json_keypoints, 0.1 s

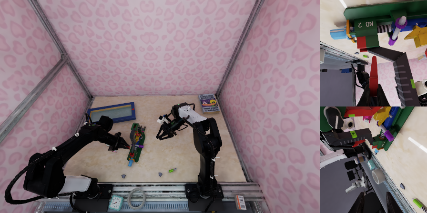R 257 -65 153, -44 76 -47, 10 -49 -87, 32. L 207 126 136, -10 -73 -68, 97 -22 10, 10. Camera -114 -80 884, 64 1 -77, 0 -100 -2
{"right": {"points": [309.9, -156.0, 210.1, 254.4, -51.9, 175.8, 259.6, -77.3, 130.4]}, "left": {"points": [218.1, 213.9, 216.8, 221.4, 122.8, 137.3, 191.9, 129.6, 134.1]}}

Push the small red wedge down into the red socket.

{"right": {"points": [310.0, -156.0, 210.1, 254.4, -51.7, 176.3, 259.5, -77.5, 130.1]}, "left": {"points": [211.9, 206.2, 205.4, 202.9, 113.5, 129.1, 183.3, 117.5, 129.1]}}
